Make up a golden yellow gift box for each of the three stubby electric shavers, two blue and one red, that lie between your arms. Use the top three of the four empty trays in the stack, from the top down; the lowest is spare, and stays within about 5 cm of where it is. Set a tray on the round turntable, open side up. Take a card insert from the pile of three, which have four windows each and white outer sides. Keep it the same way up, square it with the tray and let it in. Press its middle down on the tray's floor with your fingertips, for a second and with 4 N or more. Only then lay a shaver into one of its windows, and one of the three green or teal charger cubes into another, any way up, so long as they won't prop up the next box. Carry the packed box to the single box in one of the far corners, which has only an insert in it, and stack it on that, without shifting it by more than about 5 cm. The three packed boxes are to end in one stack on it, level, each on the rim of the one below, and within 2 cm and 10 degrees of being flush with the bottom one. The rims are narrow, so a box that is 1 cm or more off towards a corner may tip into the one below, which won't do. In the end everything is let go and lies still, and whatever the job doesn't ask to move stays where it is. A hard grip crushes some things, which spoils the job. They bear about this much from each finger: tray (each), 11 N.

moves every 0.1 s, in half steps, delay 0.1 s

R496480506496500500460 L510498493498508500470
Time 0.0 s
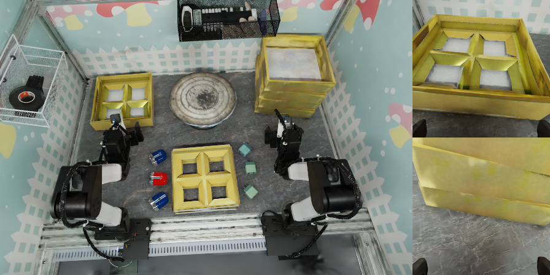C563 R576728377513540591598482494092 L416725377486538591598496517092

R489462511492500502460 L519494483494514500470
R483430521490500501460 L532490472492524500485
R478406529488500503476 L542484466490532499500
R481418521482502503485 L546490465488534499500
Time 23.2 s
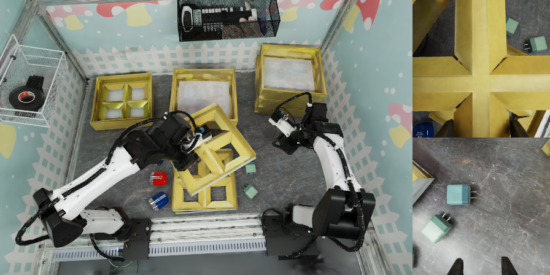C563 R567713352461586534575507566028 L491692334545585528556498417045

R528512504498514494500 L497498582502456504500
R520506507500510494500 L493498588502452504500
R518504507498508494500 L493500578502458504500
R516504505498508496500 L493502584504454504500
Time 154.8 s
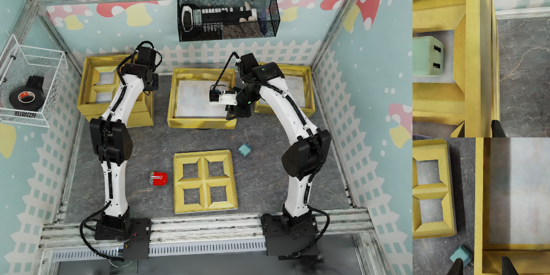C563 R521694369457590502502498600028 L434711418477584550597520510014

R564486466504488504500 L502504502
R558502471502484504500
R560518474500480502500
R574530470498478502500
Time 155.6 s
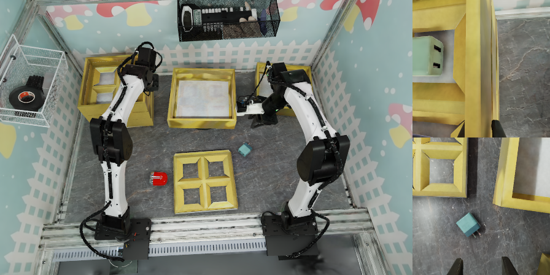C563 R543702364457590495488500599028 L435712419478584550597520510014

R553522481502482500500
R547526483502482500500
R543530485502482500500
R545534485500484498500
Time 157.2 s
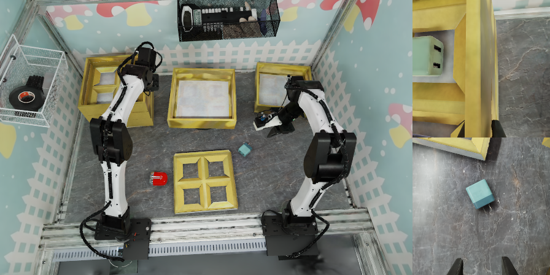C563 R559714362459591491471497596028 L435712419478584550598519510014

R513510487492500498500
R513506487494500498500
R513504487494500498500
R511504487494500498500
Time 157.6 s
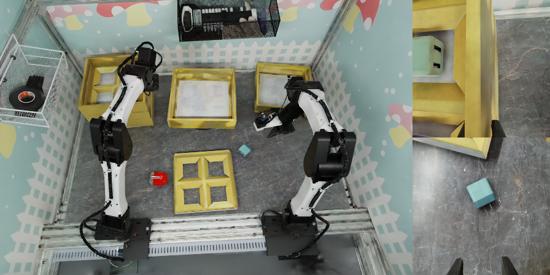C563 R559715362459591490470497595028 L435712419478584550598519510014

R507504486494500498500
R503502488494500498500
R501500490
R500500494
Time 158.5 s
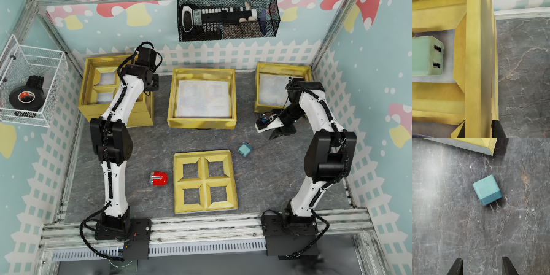C563 R560716361461591488470500595028 L435712419478584550598519510014

L500502500502500500516
L502504500500500500509
L504512502
L504520502
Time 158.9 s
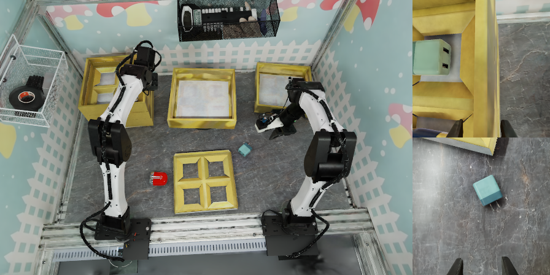C563 R560716361461591488470500595028 L434709418477582552597520511029

L502520502
L504500492
L509480483
L514450469
L517420457
L526400437500506498500
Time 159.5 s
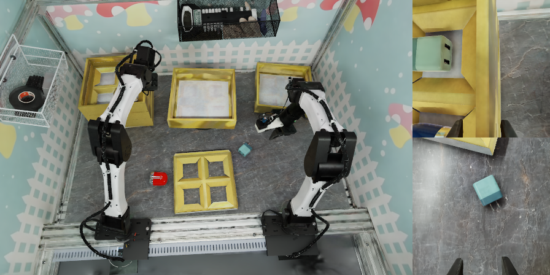C563 R560716361461591488470500595028 L434707417477583550597520511030

L531396418500512498500
L532418402500524496500
L532452396496532496500
L531486414494534496500
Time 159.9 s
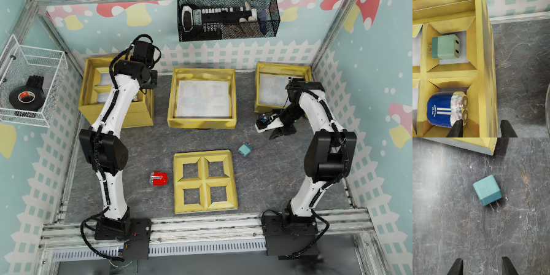C563 R560716361461591488470500595028 L438692406481582554598520505030

L540498430496538492500
L546504433498544492500
L546502439498540492500
L548490435503544490500
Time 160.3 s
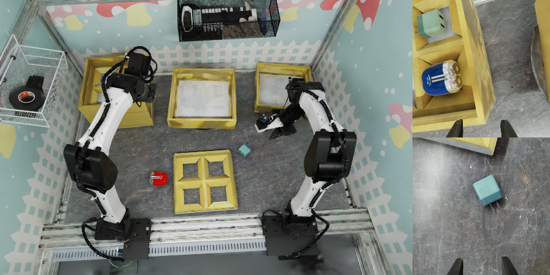C563 R560716361461591488470500595028 L441693392490585552598519488030

L550486435505546488500
L544494439503540490500
L548496435501544490500
L552502431499546488500
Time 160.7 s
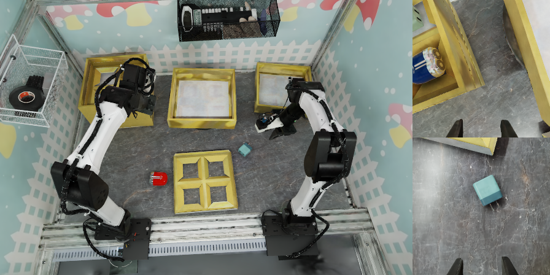C563 R560716361461591488470500595028 L445691381502584554594517471030

L546508439497542490500
L548512433497544490500
L552516429499546490500
L548520437497542490500
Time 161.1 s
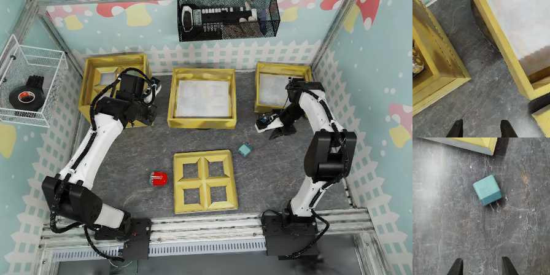C563 R560716361461591488470500595028 L449693372513585551588514454030

L550522435497544490500
L552524435499546490500
L548528439497542490500
L550530435497544490500
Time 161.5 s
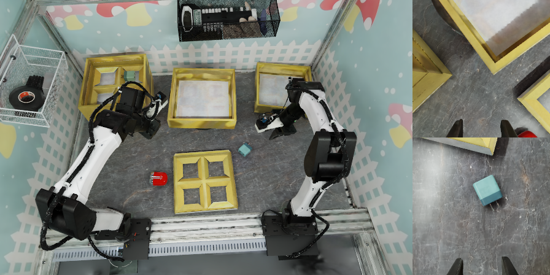C563 R560716361461591488470500595028 L454697361524586546578511438030

L552532437497544490500
L550532441497542490500
L552538439497542490500
L552540439497544488500
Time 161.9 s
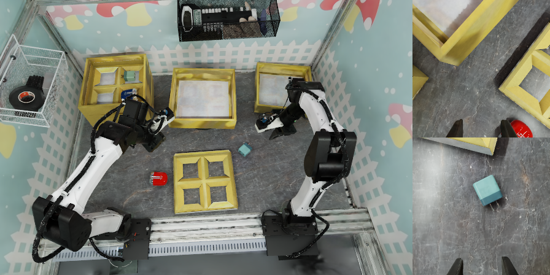C563 R560716361461591488470500595028 L459703352533586539565509425030

L550540439497542490500
L552542437495542488500
L554544437497544488500
L550542439495542488500
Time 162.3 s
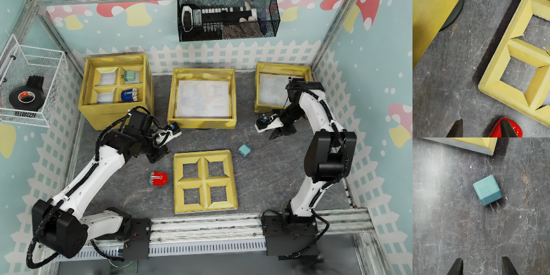C563 R560716361461591488470500595028 L464710344540587530551507414030

L552544437495542488500
L552544435495544488500
L550542437495542488500
L548540441495538490500
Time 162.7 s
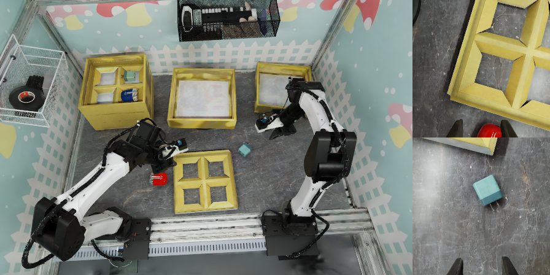C563 R560716361461591488470500595028 L470719334545587520534504406030

L545536449497534488500
L543534453495530490500
L537532458495526490500
L532526466493522490500
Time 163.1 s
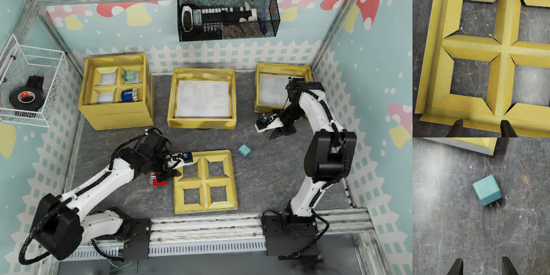C563 R560716361461591488470500595028 L475725328549586513519504402030

L528526472493516492500
L526524476492514494500
L524522475492512494500
L521520477490510493500
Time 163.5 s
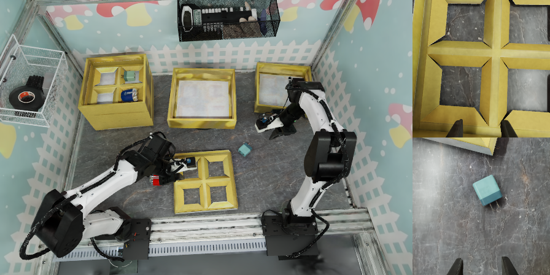C563 R560716361461591488470500595028 L477728326550586510513504401030

L517522477490510493500
L517522477490510493500
L518520475490508493500
L515514477490508493500
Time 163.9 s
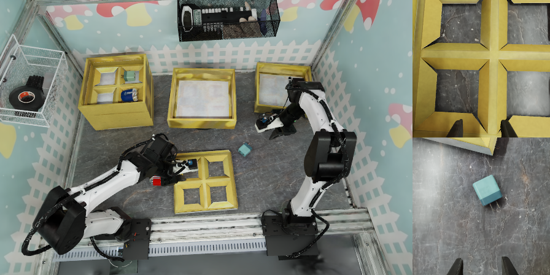C563 R560716361461591488470500595028 L479731325551586509511504401030

L513508479490506493500
L511506481490506495500
L509508479488506495500
L509508479488506495500
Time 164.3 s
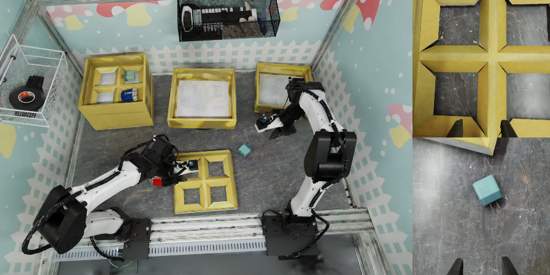C563 R560716361461591488470500595028 L480731325551585509510504401030

L507506482490504495500
L505504486494502498500
L503502490
L500500496
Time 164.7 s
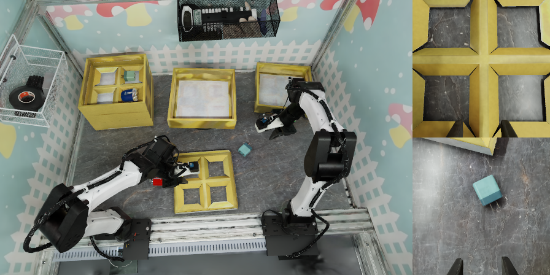C563 R560716361461591488470500595028 L480732323553585505508500400030

hold
hold
hold
L498500502500498500533
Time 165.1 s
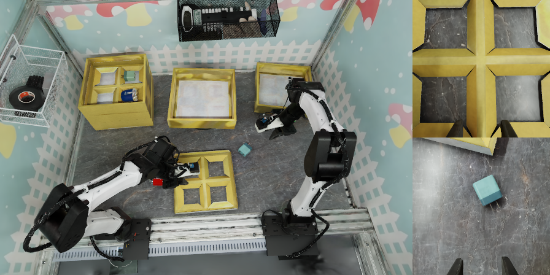C563 R560716361461591488470500595028 L481732322553585504508500400030

L498500502500500500533
L498500502500500500517
hold
hold
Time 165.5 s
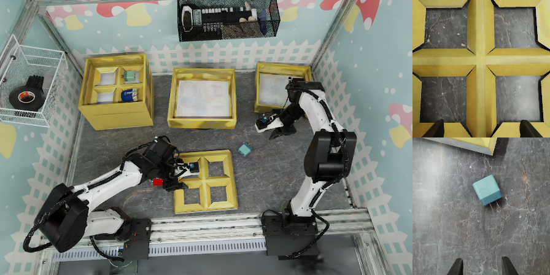C563 R560716361461591488470500595028 L481732322553585504508500400062

hold
L508514498
L516530499
L524548501
L528552504
L526538508
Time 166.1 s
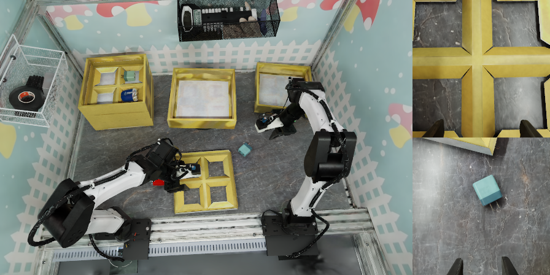C563 R560716361461591488470500595028 L482737321552585502507498400062

L525528514506498496500
L523522517506496496500
L519524515506496498500
L513520511
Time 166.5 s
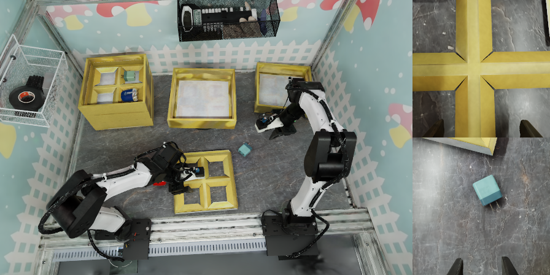C563 R560716361461591488470500595028 L485743321553585501506497400062

L511518511
L511518511
L509520511
L507522508
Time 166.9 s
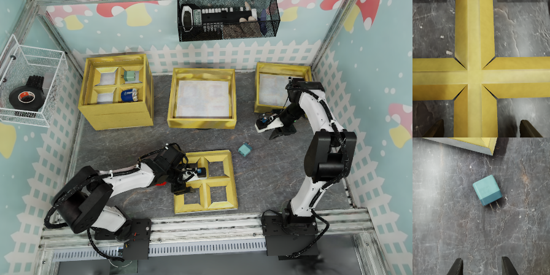C563 R560716361461591488470500595028 L487745322554584501506498400062

L505518510
L503514510
L501508510504498502500
L500508508
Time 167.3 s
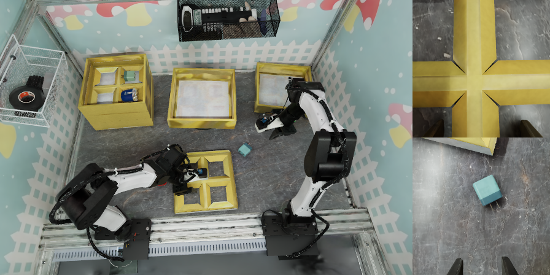C563 R560716361461591488470500595028 L488747322555584502506498400062

L498508506
L498508506
L496508506
L496506504
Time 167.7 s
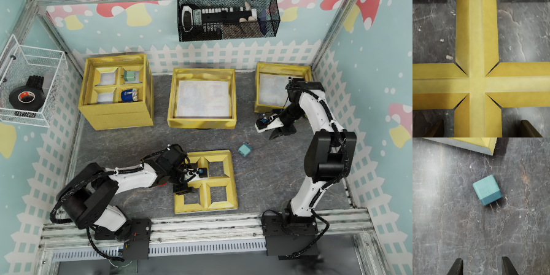C563 R560716361461591488470500595028 L489747323555583503507499400062

L496506502
L496506500
L494506500
L494506500500498504481
L494506500500498504481
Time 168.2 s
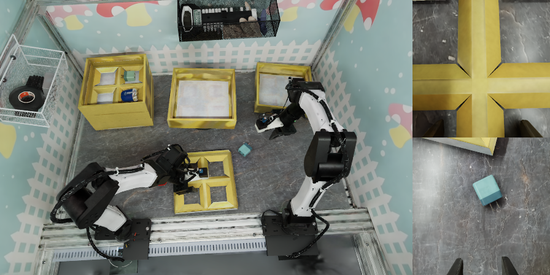C563 R560716361461591488470500595028 L489747323555583503507500400058

L494506498500498504489
L494506498
L494506498
L496504498
L494506498
L494506498
L492482498
L490458497
L489418489498496504500
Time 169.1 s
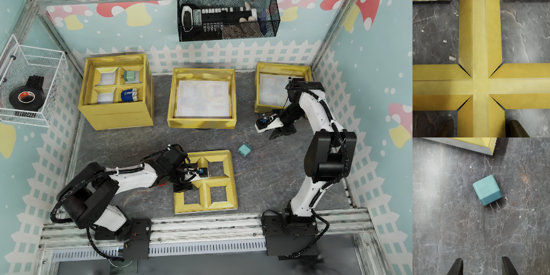C563 R560716361461591488470500595028 L488747323554584504507500400045

L491380485500494498500
L497346478502488492500
L498336468501482490500
L488340459496474492500
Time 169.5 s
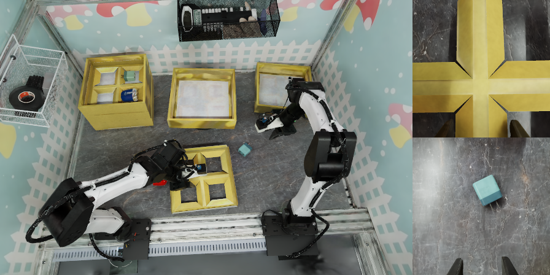C563 R560716361461591488470500595028 L487731321553585508511502401045

L480346461494468494500
L471350478494458496500
L464352494494450496500
L459374522494444498500
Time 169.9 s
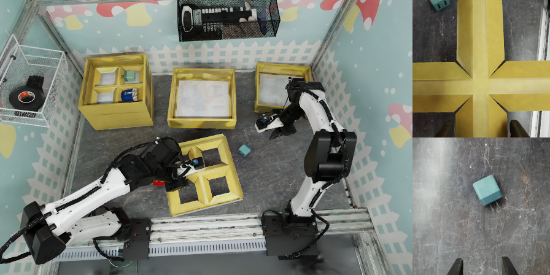C563 R560716361461591488470500595028 L485707317554583516525502403045

L455394541494442498500
L458426562496442498500
L465446576496444498500
L476462563498456496500
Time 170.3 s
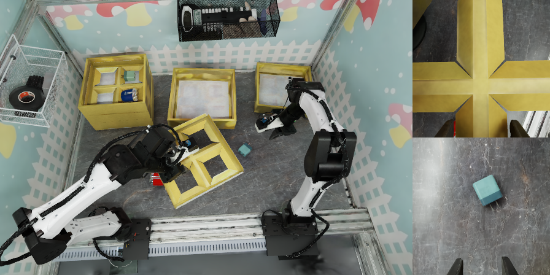C563 R560716361461591488470500595028 L479692325544585529554501416045

L486464567502460494500
L491462576505460490500
L495460578507464488500
L501460586509462489500
